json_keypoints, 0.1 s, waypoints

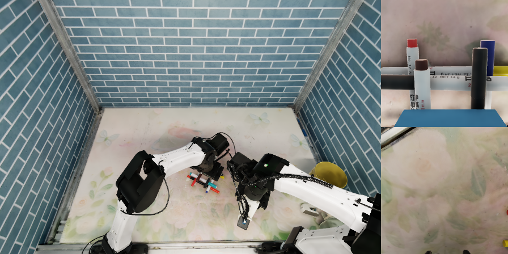R 142 -150 138, -1 0 -100, 46 89 0, 24. L 306 -22 63, 21 -12 -97, -51 -86 0, 80. Camera -117 61 880, 63 -2 -77, -1 -100 1
{"right": {"points": [143.0, -149.6, 258.4, 132.2, -169.1, 138.5, 152.2, -130.3, 138.3]}, "left": {"points": [280.9, -7.8, 179.8, 280.1, -65.2, 63.2, 331.4, 20.3, 63.4]}}

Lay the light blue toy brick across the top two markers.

{"right": {"points": [143.9, -149.3, 258.4, 132.4, -169.0, 138.6, 152.6, -130.6, 138.2]}, "left": {"points": [279.9, -6.4, 191.1, 279.9, -65.3, 75.2, 331.6, 20.4, 74.8]}}
